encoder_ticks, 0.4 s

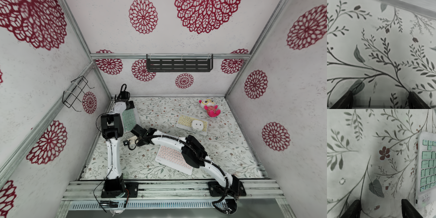R joints 61 147 126 -36 4 -53, 308 243 26, 34 46 -82, 82 27 50, 50. L joints 5 149 124 -30 -9 -12, 626 380 15, 56 19 -80, 33 -94 1, 70. Camera -57 60 798, 64 -1 -77, -1 -100 0
2747,3723,3480,1636,2092,1449,50,2104,3741,3458,1705,1942,1909,70

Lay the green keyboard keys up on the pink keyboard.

2747,3723,3480,1636,2092,1449,50,2092,3689,3443,1470,1979,1880,69
